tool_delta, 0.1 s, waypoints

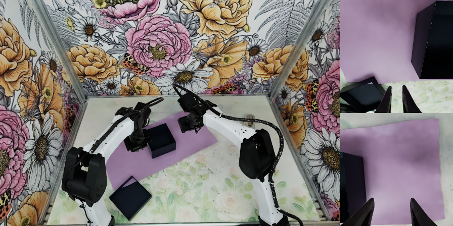R 82 786 571, -13 91 39, 94 -2 34, 51. L -136 775 441, 0 100 6, 90 -3 43, 17. Camera 894, 0 77 64, 100 0 0

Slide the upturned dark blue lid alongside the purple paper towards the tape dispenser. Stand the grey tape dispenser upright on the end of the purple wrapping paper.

R503534477500504498501 L489489493500501498498
